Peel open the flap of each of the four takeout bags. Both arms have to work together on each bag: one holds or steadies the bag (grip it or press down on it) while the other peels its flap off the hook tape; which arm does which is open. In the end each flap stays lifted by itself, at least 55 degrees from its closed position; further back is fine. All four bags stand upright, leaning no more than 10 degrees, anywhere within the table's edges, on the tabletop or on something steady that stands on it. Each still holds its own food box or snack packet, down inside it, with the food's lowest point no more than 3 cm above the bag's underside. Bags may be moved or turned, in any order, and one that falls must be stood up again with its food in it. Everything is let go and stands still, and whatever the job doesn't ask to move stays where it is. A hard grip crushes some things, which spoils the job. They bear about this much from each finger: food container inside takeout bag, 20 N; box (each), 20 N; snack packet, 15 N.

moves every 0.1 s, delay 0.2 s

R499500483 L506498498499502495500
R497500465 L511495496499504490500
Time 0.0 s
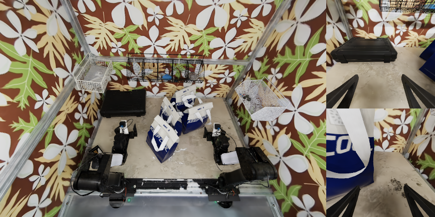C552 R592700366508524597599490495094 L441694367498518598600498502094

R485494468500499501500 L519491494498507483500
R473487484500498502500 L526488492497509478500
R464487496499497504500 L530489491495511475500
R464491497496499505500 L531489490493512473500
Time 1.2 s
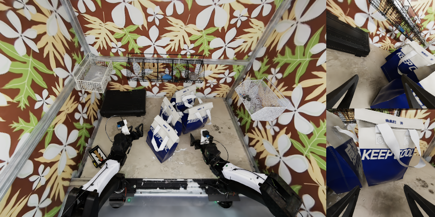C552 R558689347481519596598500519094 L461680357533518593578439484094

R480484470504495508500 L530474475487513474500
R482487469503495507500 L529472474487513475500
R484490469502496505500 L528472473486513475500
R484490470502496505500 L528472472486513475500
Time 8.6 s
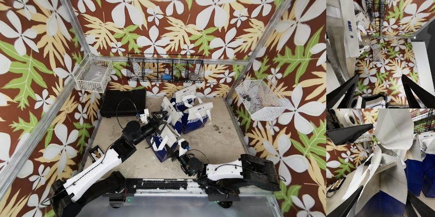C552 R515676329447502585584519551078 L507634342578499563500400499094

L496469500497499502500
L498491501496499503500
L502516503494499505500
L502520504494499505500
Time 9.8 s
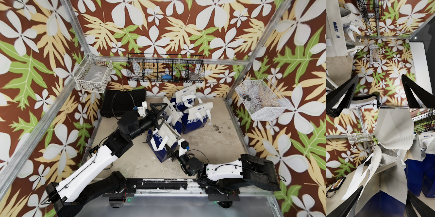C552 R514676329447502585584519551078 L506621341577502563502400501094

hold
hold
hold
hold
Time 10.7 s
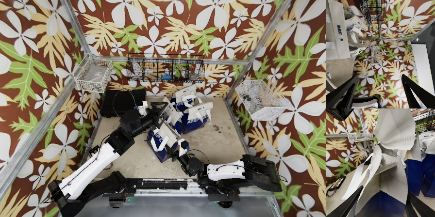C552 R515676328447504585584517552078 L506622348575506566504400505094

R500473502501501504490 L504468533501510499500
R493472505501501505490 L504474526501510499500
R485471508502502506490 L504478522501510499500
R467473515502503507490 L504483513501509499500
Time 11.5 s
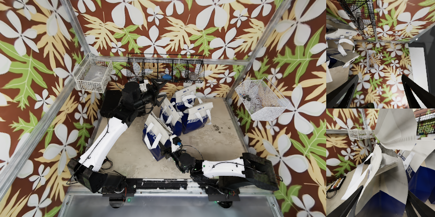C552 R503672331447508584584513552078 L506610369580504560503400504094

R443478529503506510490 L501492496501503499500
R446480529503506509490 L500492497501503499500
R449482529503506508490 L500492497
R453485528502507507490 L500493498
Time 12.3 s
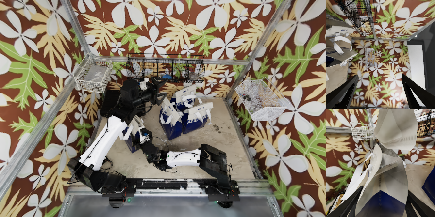C552 R462670343448505585585516551078 L506607368582502557501400502094

R467492527501507504490
R471493526501507504490
R473494526501507504490
R480502523501506503490
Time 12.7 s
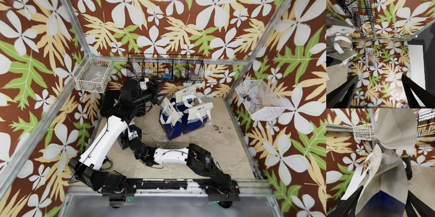C552 R447670348450504586586516549078 L506608368582503557502400503094

R486508522501506503490
R496512518501506503490
R502512516501506504490
R507506515502506505490
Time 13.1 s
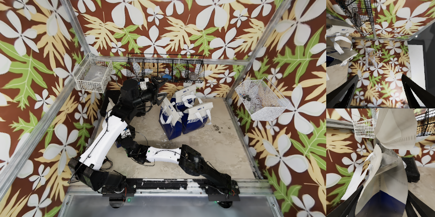C552 R438672351451505587586516548078 L506608368582503557502400503094

R507503515502505506490
R507505515502505506490
R508507514502505505490
R508507514502505505490
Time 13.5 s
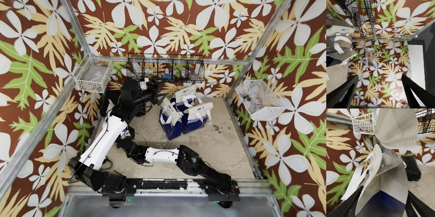C552 R437675351451505587586515548078 L506608368582503557502400503094

R508506514501505504490
R508505514501505504490
R508505514501505504490
R508505514501505504490
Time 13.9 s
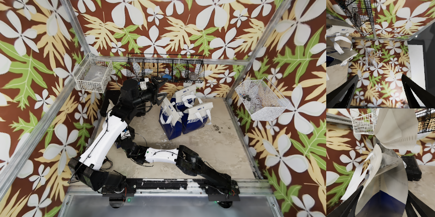C552 R437676351451505587586516548078 L506608368582503557502400503094

R508505514501505504490
R507504513501505503490
R506503510501504502490
R504502506
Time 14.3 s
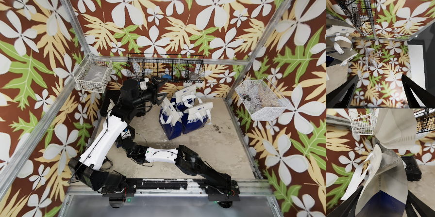C552 R438676353453503588587518546077 L506608368582503557502400503094

R502502503
R501502501
R500502500
R500502500
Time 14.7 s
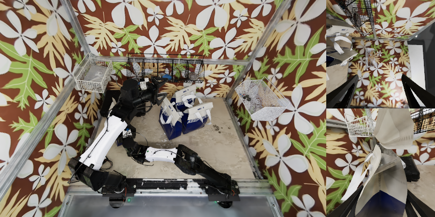C552 R439676355455501589588520544077 L506608368582503557502400503094

R500502500
R500502500
R500502500
R500502500
R500502500
R500502500
hold
R500502500500500499517
R500502500500500499517
R500502500500500499513
R498499497
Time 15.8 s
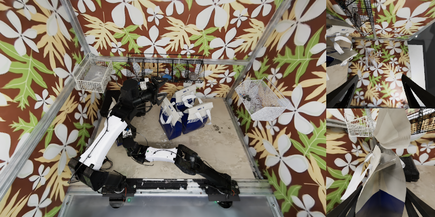C552 R439677355455502589588518544087 L506608368582503557502400503094

R497497495
R497497495
R502493488
R507489480
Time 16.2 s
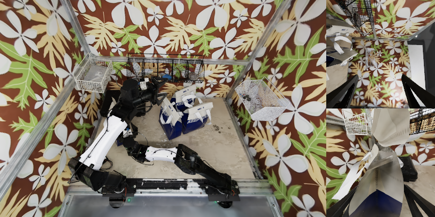C552 R440678356456502590589517543093 L506608368582503557502400503094

R514486471 L500506500
R517472462500500504500 L500511501
R530453463500500506500 L501522502500502500500
R541445467500502505500 L501532502
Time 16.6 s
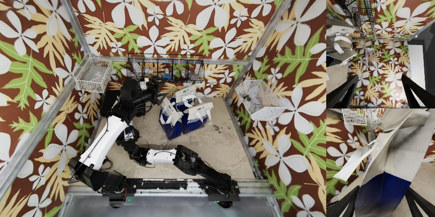C552 R442686351456507589589511543093 L506608368582503557501400503094

R554444479499502505495 L501535500501503500500
R560446489499503505495 L501532497503504499500
R565455495499502504494 L500527494505504498500
R566463498499502503500 L500525493506504498500
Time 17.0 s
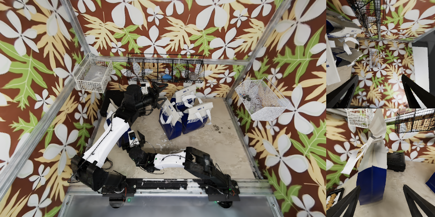C552 R455679341456511589590507543090 L507620371582507556503400507094

R568469501500501503500 L500526492506504498500
R569471505501500503500 L499527491506503498500
R569471505502499504500 L499528491506502498500
R566470503504498504500 L498528491506501498500
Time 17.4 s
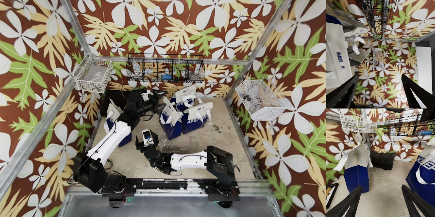C552 R477674340459514590591503541086 L507633371583507555503400508094

R564470503505497505494 L499526491506501498500
R563472504506496505494 L499526491506500498500
R563475509508496505500 L499523492506499498500
R561477512509496505500 L499521493506499498500
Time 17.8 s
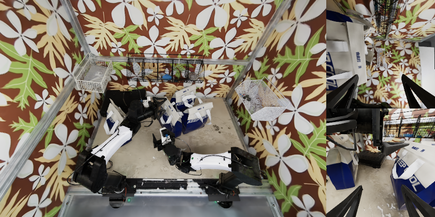C552 R501672342460515591592500540082 L506646370583507555503400508094

R550479517510496505500 L501517494506499499500
R540480519510495505500 L501516495505499499500
R523479517509494506500 L502515496503498500500
R512480513508493506500 L503516497
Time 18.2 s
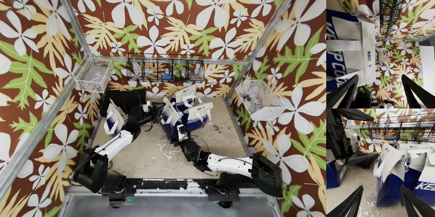C552 R523671348463511592593497537081 L505652368583504556502400505094

R500478504507493506500 L503512497
R496478499506493506500 L502510497
R495480496505495505500 L502509497
R497482496505496505500 L502510497
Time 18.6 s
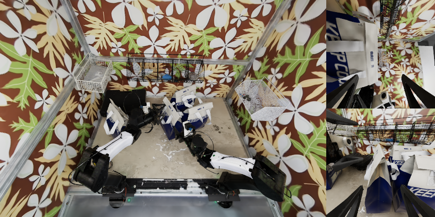C552 R529671354462508592592496539081 L505654368582503557501400503094

R499482497505497505500 L502510497
R499482497505498505500 L502510496
R500484498504498505500 L502509497
R501487498503499504500 L502505498
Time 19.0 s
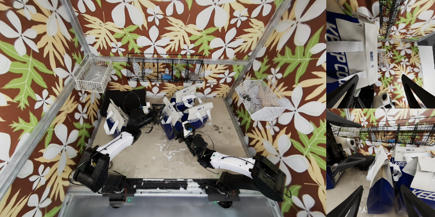C552 R528670353459507591591496541081 L505655368582502557501400503094

R501493499 L501502500
R500498500
hold
R500503500
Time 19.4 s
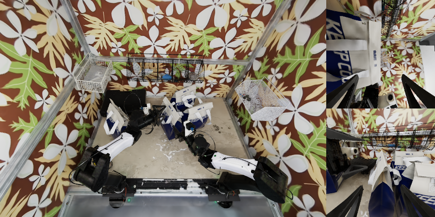C552 R528666353458501591591499542081 L506657368582503557502400503094

R500503500
R500503500
R500502501
R500502501
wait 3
R497509509
R493515518499501499500
R488514528
R483503532
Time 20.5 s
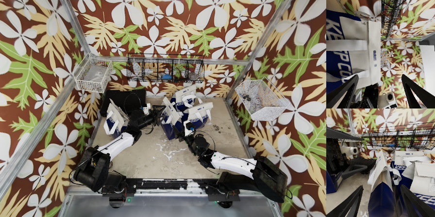C552 R528669355459504591591497541081 L506657368582503557502400503094

R485486523504499505500
R489480512505498506500
R493483502505498505500
R495487501504499504500
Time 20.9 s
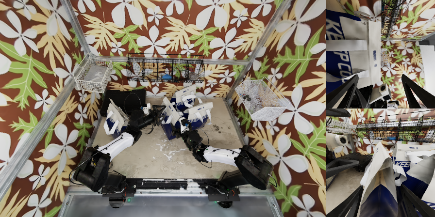C552 R525674363460507591591496540081 L506657368582503557502400503094

R496488501503499503500
R496491501502499503500
R496492501502499502492
R497494501501500502492
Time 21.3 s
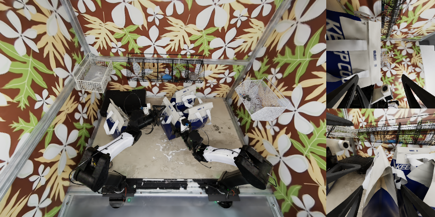C552 R524672363459504591591498541081 L506657368582503557502400503094

R498497500501500501484
R499500500500500500484
R500501500500500500484
R501501500499500500484
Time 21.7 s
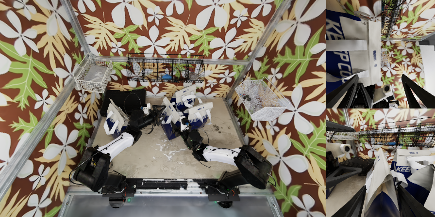C552 R524670363459502591591498541064 L506657368582503557502400503094

R500501500500500500484
R500501500500500500492
R500501500499500500492
R500501500500500500492
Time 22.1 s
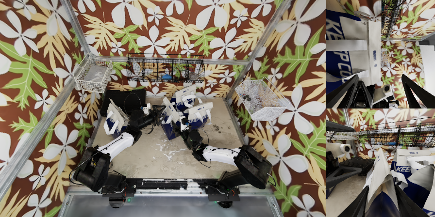C552 R524670363459502591591499541056 L506657368582503557502400503094

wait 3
L514499506
L527498513
L531496515
L524488515503499498500
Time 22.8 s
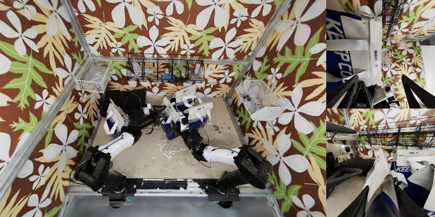C552 R524670363459502591591499541056 L508658368582505557503400504094

L516484513504498498500
L513481509504499498500
L512476506504500498500
R496501497 L509471504504500498500
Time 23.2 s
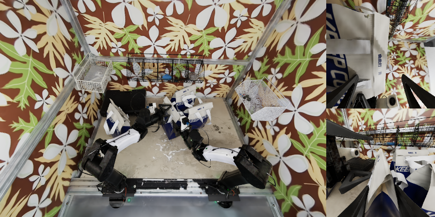C552 R525670364461501592592499539056 L514660372582507557504400506094

R495501497499497498490 L507466502504501497500
R495501496499497498490 L506462501505501497500
R494501496499496498490 L505459500506501496500
R494501496499496498490 L505454499507501495500
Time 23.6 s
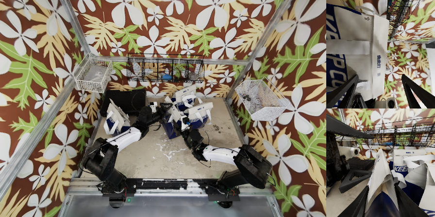C552 R526670364463501593593500537056 L516659374581510558506401509094

R494501496499497499490 L504449498508501495500
R494501496499497499490 L504444497510501494500
R495501497500497499490 L504440497511501493500
R495501497500497499490 L504434496512501493500
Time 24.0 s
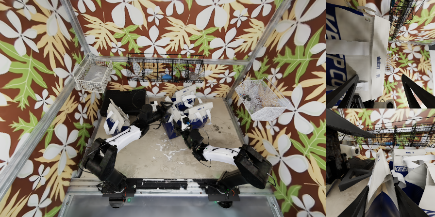C552 R526670365463501593593499537056 L516659375581514557508401513094

R495501497500497499490 L504430495512501493500
R495501497500497499490 L503426494512501493500
R495501497 L503425492512502493500
R498503498 L502426491510502493500
